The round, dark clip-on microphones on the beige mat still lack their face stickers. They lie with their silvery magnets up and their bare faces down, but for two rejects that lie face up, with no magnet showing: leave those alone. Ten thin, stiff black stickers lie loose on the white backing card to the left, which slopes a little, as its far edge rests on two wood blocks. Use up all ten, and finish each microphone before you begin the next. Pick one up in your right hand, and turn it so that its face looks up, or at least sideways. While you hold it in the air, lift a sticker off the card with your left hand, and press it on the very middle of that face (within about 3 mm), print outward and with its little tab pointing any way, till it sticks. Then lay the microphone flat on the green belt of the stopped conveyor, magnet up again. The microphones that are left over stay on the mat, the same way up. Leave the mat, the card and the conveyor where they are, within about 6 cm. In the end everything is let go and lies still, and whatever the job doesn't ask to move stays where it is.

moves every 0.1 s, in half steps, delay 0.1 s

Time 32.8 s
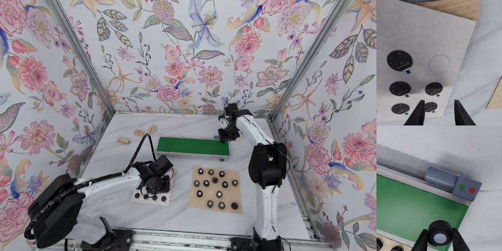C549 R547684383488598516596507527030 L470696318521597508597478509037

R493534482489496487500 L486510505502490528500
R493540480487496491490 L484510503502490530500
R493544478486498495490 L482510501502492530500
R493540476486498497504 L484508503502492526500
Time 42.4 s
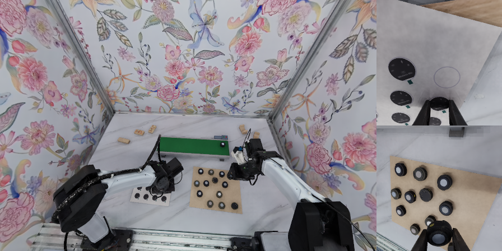C549 R546680330457589514590542507029 L469702320501600509599497513024

R423428491503498550500 L496506498
R431438490505498544490 L496504498
R423432489505498548490 L496504498500498502506
R415428491507498552504 L496504498
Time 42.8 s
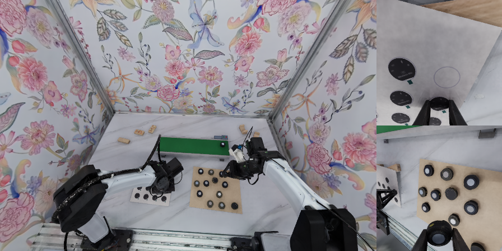C549 R539674329444582515583556506029 L469702320501600509599497513024

R425438493507496546500 L496504498
R421438491507496548500 L496504498
R417442489505496552490 L496504498
R427450488505496546490 L496504498
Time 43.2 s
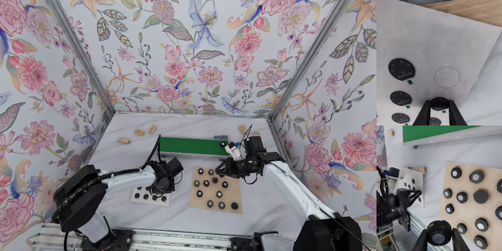C549 R530666329430569517571570506030 L469702320501600509599497513023

R423442489505496548504 L496498498
R419436491505496552500 L496492498
R429444490507494546500 L496492498
R425438491507494550490 L496482496
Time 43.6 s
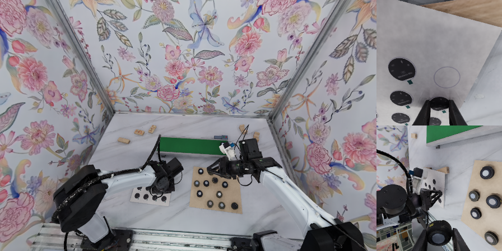C549 R520661328418555517557582504030 L469702320501600509599497513023

R422432495507496552490 L496470494
R429438492507494546504 L496468494
R431432492507496552500 L498458496500500492500
R436428496507496556500 L500446496501502482500
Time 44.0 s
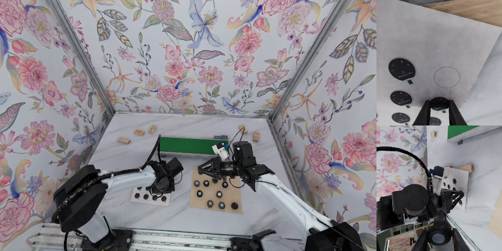C549 R510657328410539517540592501029 L469702320501600509599497513023

R437432492506496562490 L504428496502504466500
R441426494508496566490 L504416498505506454500
R454430497506498566504 L512404501507508445500
R462430494506500566500 L522398505508510441500
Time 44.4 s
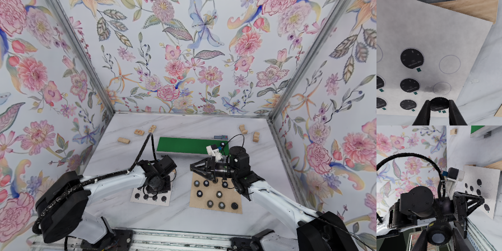C549 R500654328403515518514599494029 L467694318517598508598482512023

R471428490508500560500 L529392508510514439500
R479428487509502556490 L531388508510514439500
R487430487515502541490 L533384508512516437500
R493434486518502529504 L535380508512518437500
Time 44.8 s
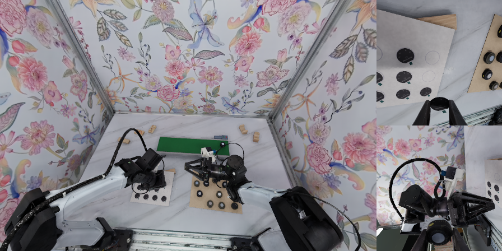C549 R495652328402496518493599487029 L469681320542590510590457509023

R497444486521502521500 L537378508512518437500
R497458486519502513500 L537376510512520435500
R497468488517502509490 L541368512514520433500
R497474490514502507490 L543358515516520431500
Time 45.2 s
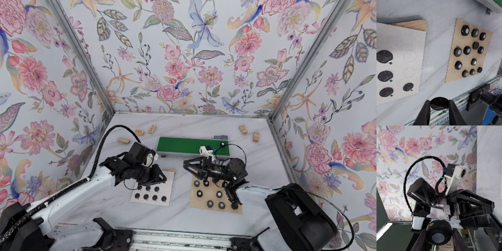C549 R494648328402490518488599490030 L471671322564577508577436506023

R497476490514502507504 L549354515516520433500
R499476490514502507500 L549354517518520435500
R499476490514502507500 L543364515519518443500
R499476490514502507490 L539378512515514447500
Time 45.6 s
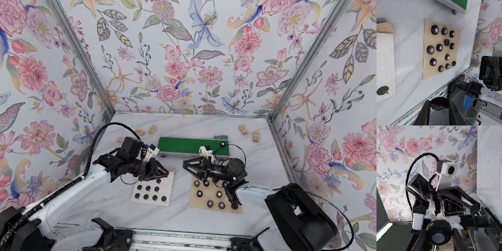C549 R494648328402490519488599490029 L475662323579561504561421503023

R499476490514500507490 L535390510511512449500
R501478490512500507504 L533398510511512453500
R504482494510500505500 L527410508510510459500
R504490494506500504500 L524422505508510459500
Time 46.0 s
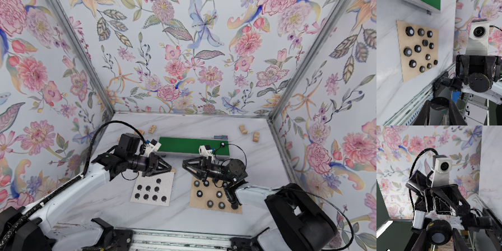C549 R494645327403487518486599494029 L479653325589546502546411501023

R502498496502500502490 L522428501503510456500
L520436499501510456500
R500502498498500498504 L518436499501510456500
L518432499503510456500
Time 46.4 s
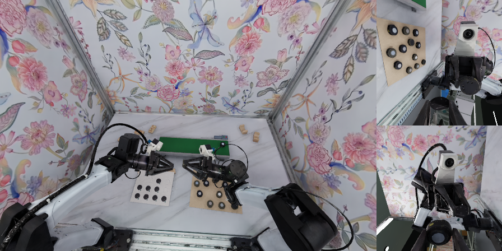C549 R494644326403485518484599497029 L481651326595532499532405505023

L516434499508510465500
R500506500498500498490 L512434499512508473500
R500508502 L508436498515506481500
R500508502498500498504 L506444494515506485500
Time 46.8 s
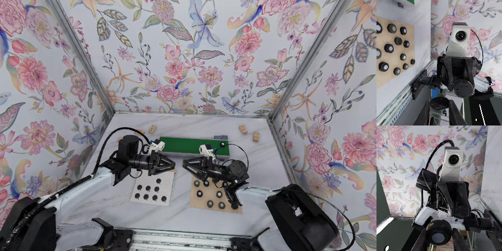C549 R494644326403485518484599498029 L483649327598521497521403507023

R500506502 L504452492513506489500
R500504502 L502454492511506489500
R500504502498500498490 L500456492511506489500
L500458492511506491500
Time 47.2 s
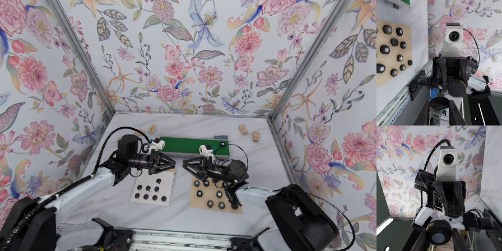C549 R494644326403486518485599496029 L484648327598519497519402507023

R500500500500500500504 L502464494512504493500
L502472498508502496500
L502480502506500498500
R500498500502500500490 L500488506
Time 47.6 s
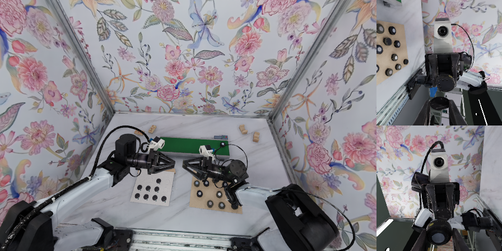C549 R494645326403486518485599495029 L484644326599516495516401502023

L500494504
R500498500502500502504
hold
hold
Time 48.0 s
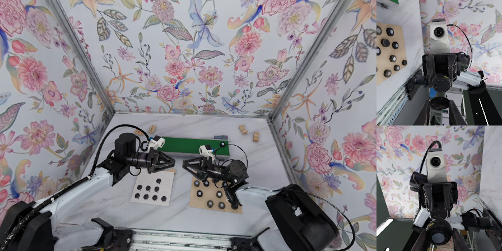C549 R494645326403486518485599496029 L484643326599515496516401502023

R500498500502500500490 L506500502
L512500501
R500500500500500500504 L518502503
L518502505
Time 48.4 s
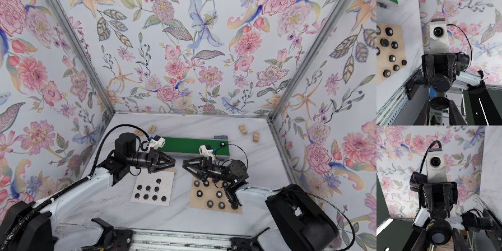C549 R494645326403486518485599496029 L485642325599515495515401501023

L518506507
R500498500500500500490 L521510511
L517512511
R500500500500500500504 L513514513
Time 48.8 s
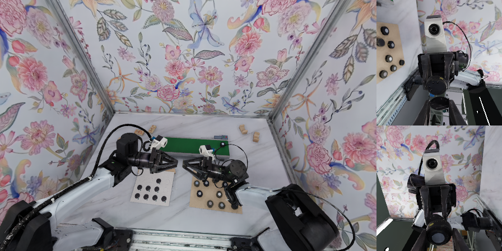C549 R494645326403486518485599496029 L487641325599515494515401500023

L507514514
L507512512
R500500500500500500490 L505512512
L505514510
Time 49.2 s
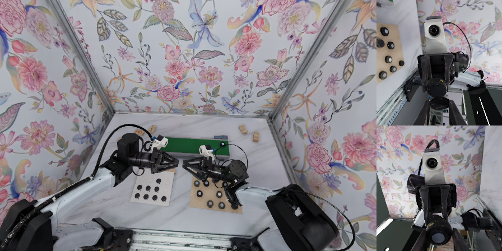C549 R494645326403486518485599496029 L487642325599515495515401500023

R500500500500500500504 L505512510
L502506506
L502502502
R500500500500500500490
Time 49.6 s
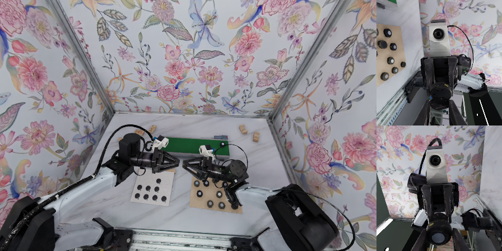C549 R494645326403486518485599496029 L488643326599516496516401502023

hold
R500498500500500500504
L502500500
L504500500
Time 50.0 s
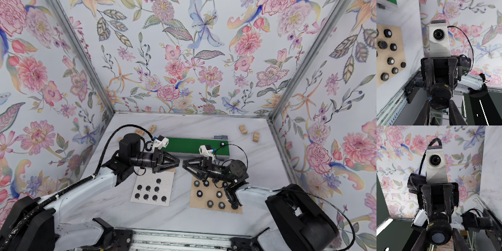C549 R494645326403486518485599496029 L488643326599516496516401502023

R500500500500500500490 L506500500
L506500500
R500500500500500500504 L508502500
L510502501
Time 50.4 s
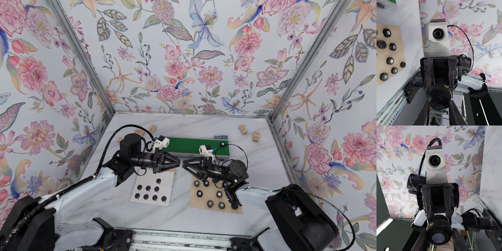C549 R494645326403486518485599496029 L489643326599516496516401502023

L512502501
R500500500500500500490 L514502503
L518502501
R500500500500500500504 L522502501
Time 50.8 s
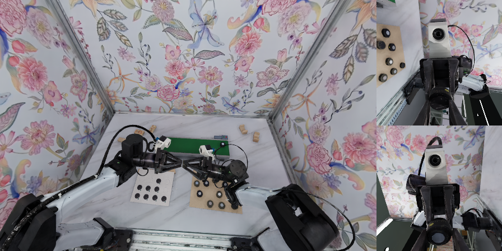C549 R494645326403486518485599496029 L491644326599516496516401501023

L516502501
L514502499
R496500496500498500490 L506502498
R496500494 L498500496
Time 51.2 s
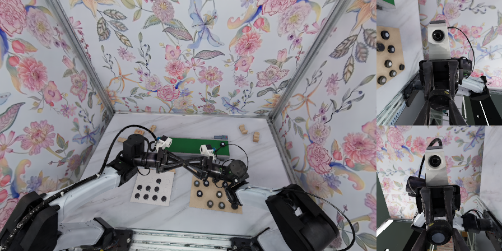C549 R495645327403486519485599496029 L492644327599516497516401501023

R496500494500498500504 L496500496
R496500494 L496500494
R496500494500498500490 L496500494
R498500496 L496500494
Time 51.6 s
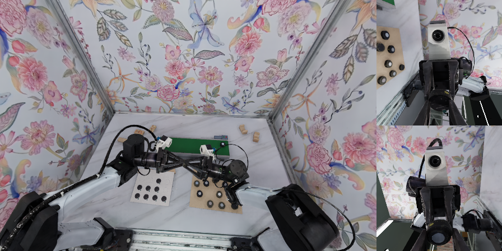C549 R494645327403486520485599496030 L492643327599516497516401501023

R498500496 L496500494500502500520
R498500496500498500504 L496500494500502500520
R498500496 L496500494500502500513
R506500506500502500490 L496500494
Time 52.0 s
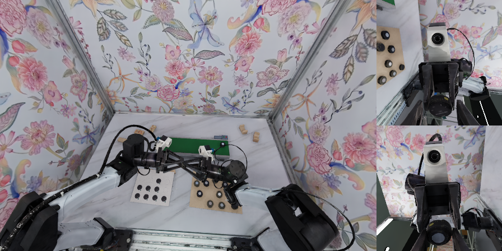C549 R493645325402486517485599496030 L492644327599516497516401502043

R509500509 L496500494
R509500509 L498500494
R506500506500502500504 L496500496
R504500506 L496502498
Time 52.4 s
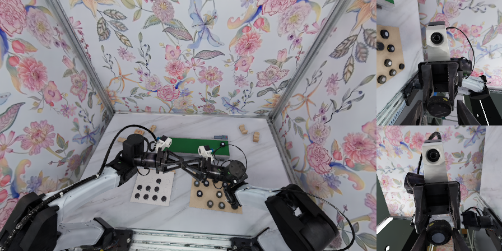C549 R493645325402486517485599496030 L492643326599515496516401501043

R504500504500502500490 L488502499
L482502501
L484502501
R500500502500500500504 L484504499
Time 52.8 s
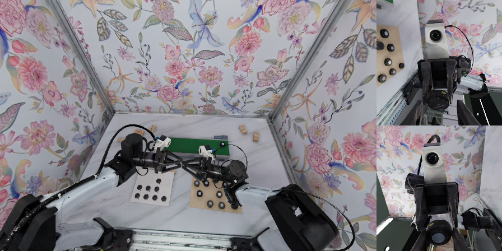C549 R493645326403486517485599496030 L490642326599515496515401500043

L484506499
R500500500500500500490 L482506499
L484506499
L486506499
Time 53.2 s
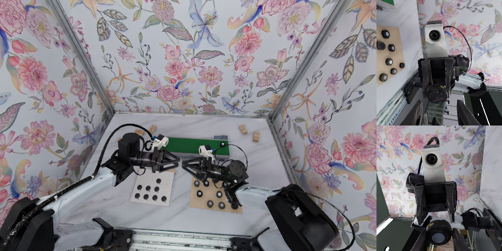C549 R494645326403486518485599496030 L488642326599515496515401500043

R500500500500500500504 L490508499
L494510500
R500500500500500500490 L496508498
L498508500
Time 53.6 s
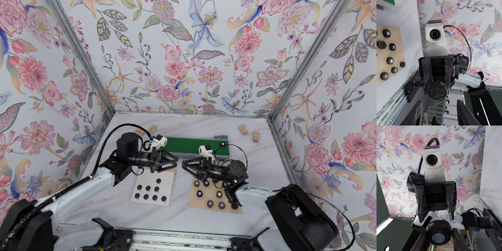C549 R494645326403486518485599496030 L487642326599515496515401500043

L498508500
R500500500500500500504 L498508500
L498508500
R500500500500500500490 L498508500
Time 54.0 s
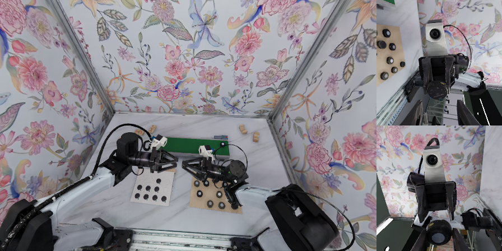C549 R494645326403486518485599496030 L487642326599515496515401500043

L498508500
L498506500
R500500500500500500504 L500504500
hold
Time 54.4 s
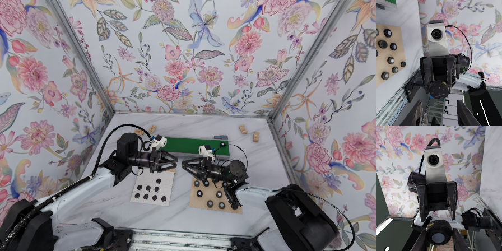C549 R494645326403486518485599496030 L486642326599515496515401501043

R500500500500500500490
R504502500505500492490 L498504500502500508493
R508502502509498481490 L494504500505498514493
R518506505516496469504 L486504499510496525500
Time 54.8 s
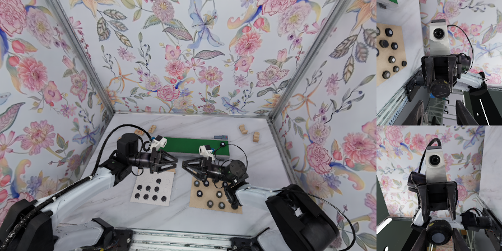C549 R494645326402487518487599497030 L486644326598517495517402502039

R523510509519494457500 L478496503516492531500
R531522518519492449500 L472504500518490537500
R537542522513492443490 L466524496515488541500
R548562527504492440490 L463548488509488546500
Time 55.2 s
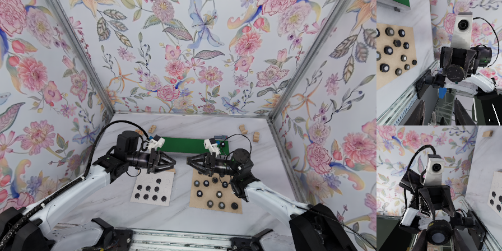C549 R499641329402501518503599512029 L483644324595530498530405497037

R554576527500492436504 L463558486507488548500
R560578524496490438500 L467562482509488546500
R562582526494488440500 L469564482509490544500
R549578511489490453500 L475552485508492536500
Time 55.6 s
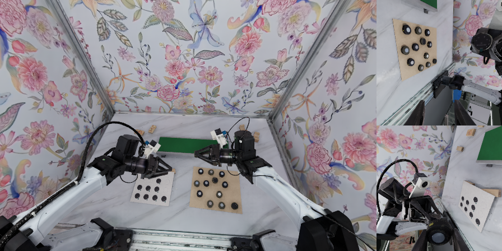C549 R508645339406526520530593519029 L478652322587549504549413497037

R551576509489490453500 L475564485502490536500
R553568513489490451490 L475572484500490538500
R545550517491492458490 L479562485500490532500
R551554523491492456504 L479562485502490534500
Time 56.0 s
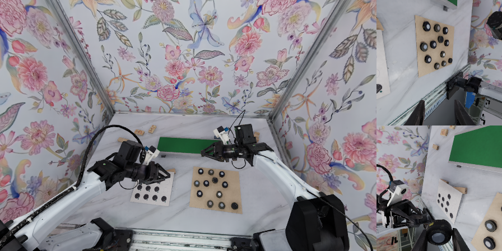C549 R516653345414547518550584520029 L475661318578562507562422497037

R555560519489492455500 L477564487502488536500
R545552517490494461490 L481554489502490530500
R549554519489494459490 L479560491498488532500
R553556521487494457504 L477564491498486534500
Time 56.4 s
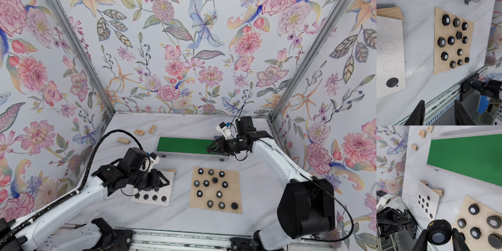C549 R523659352425563518566572521030 L473669315568572508573431498037

R545548519488494463500 L482558493498488530500
R551556523487494459490 L479566491496486534500
R553560521487494455490 L480572493496484538500
R545552517488494463504 L482564493498486532500
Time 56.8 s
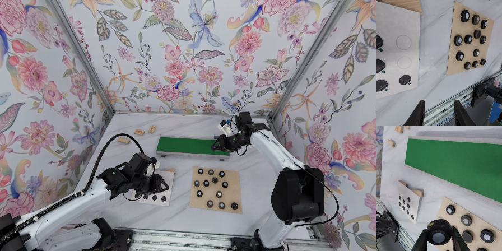C549 R530665359440578517579556523030 L471679312556582509582443501037

R549558517487494459500 L480568495498486534500
R551564519485494455490 L480568501500484536500
R543554515486496461490 L486558503500488530500
R545564515487496459504 L488554505500486532500
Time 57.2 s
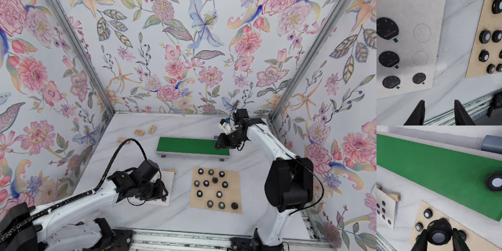C549 R537672366456588516588540524030 L469689309542590507590457504037

R545566509487494459500 L489548509502486532500
R541560510488494463490 L491540509504488530500
R533560508490494461490 L493528512504488530500
R524554501490494463504 L497516518506488528500
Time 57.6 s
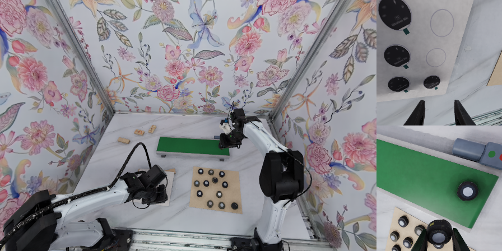C549 R544680370472595515594524525030 L468696307529595506595470507037

R516548497490494465500 L499512518506488526500
R508536498492494472490 L495508514505490522500
R506532496493496476490 L491506511504490526500
R506530496495496478504 L489506511504490528500
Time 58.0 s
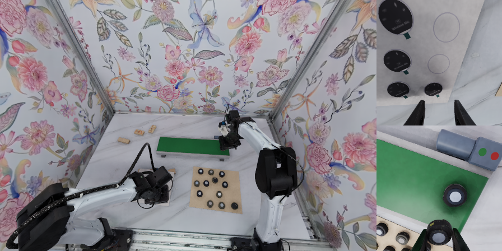C549 R546685371486598514596510527030 L468698308521598507597479509037

R504532496495496478500 L491506511504492530500
R500532492493496482490 L487504509504492528500
R499534488491496487490 L484504507504492528500
R499536486489498491504 L484504507504490530500
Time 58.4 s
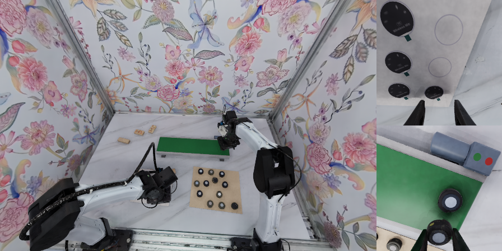C549 R546686373492598516596503528030 L469699309513599507599486510037

R499536484488498493500 L486504505504492526500
R499540480486498495490 L486502505503494520500
R497536476486498495490 L484498505503494516500
R497532476486498497504 L486498507503494514500
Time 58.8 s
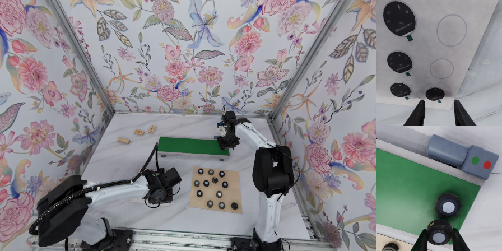C549 R546688374493598517596502528030 L469700309506600507599493512037

R496530474486498497500 L488498507503496512500
R496530474486498497490 L488498507505496512500
R496530474486498497490 L490498505503496510500
R496528472486498497504 L492498502502498508500
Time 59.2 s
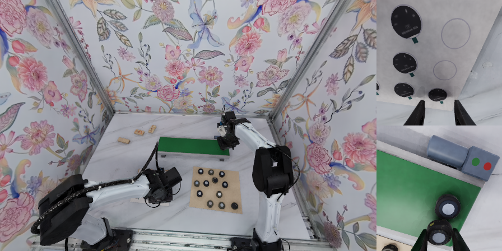C549 R546688374493598517596501529030 L468699309502600509599497513037

R496526474486498497500 L496500500
R497526476486498497490
R497524476488500497490
R499524476488500499504
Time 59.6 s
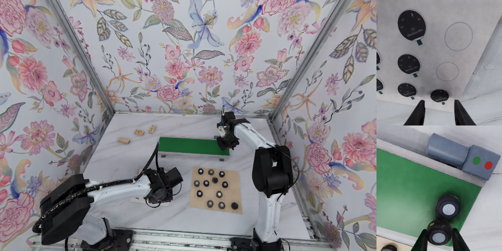C549 R546688374495598517596500529030 L467699310500600510599498514037

R499524478488500499500
R501522482490500499490
R502504498
R502504498498502500504
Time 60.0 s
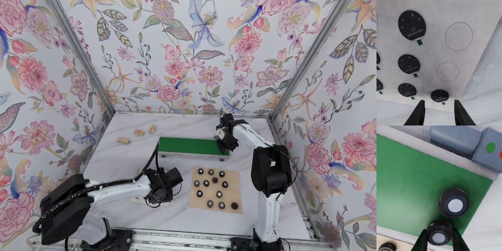C549 R546691371496599513595500530029 L467699310500600510599498514037

R502504498
R502504498
R502504498
hold
R502504498
R502504498
R502504498
R502504498
R502500498498502500514 L500504498
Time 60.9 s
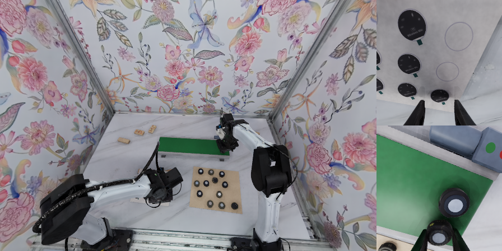C549 R546691371496599513595500530029 L467699310500600510599498514037

R502498498498502500512 L500506498
R500486498498504502507 L500508498
R500466500502506502500 L498508498
R497452488502508502500 L500508498
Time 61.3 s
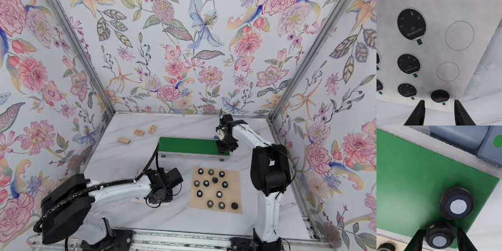C549 R546692370496599510596500530041 L467700310500600509599499514037

R495438476504512502500 L500508498
R489426457506514504509 L500508498
R486416439510516503509 L500508500
R484410429514516503505 L500508498
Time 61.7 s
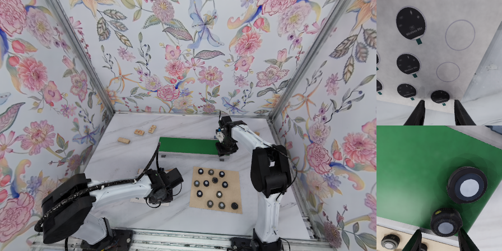C549 R545692363498600504596501527046 L467700310500600509599499514037

R482410435520514505500 L498508498
R483422449520514505500 L498508498
R487438449520514505500 L498508498
R487448447518516503500 L498508498
